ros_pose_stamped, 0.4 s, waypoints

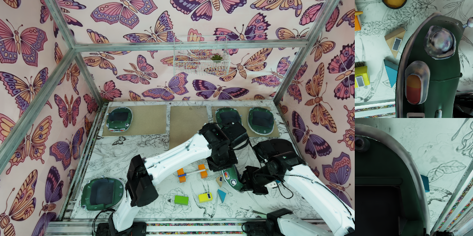R 139 -190 121, -3 43 -90, -100 -5 1, 19. L 194 -112 197, 3 -30 -95, 13 -94 30, 11. Camera -116 61 883, 63 1 -77, -1 -100 -2
right_pose: {position: {x: 0.1394, y: -0.1898, z: 0.1207}, orientation: {x: -0.707, y: 0.672, z: 0.162, w: 0.150}}
right_gripper: {position: 0.0194}
left_pose: {position: {x: 0.1937, y: -0.1122, z: 0.1968}, orientation: {x: 0.986, y: 0.065, z: 0.003, w: 0.154}}
left_gripper: {position: 0.0108}

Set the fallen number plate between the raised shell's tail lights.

right_pose: {position: {x: 0.1396, y: -0.1866, z: 0.1235}, orientation: {x: -0.708, y: 0.666, z: 0.170, w: 0.158}}
right_gripper: {position: 0.0000}
left_pose: {position: {x: 0.1960, y: -0.1141, z: 0.1920}, orientation: {x: 0.986, y: 0.067, z: 0.006, w: 0.154}}
left_gripper: {position: 0.0000}
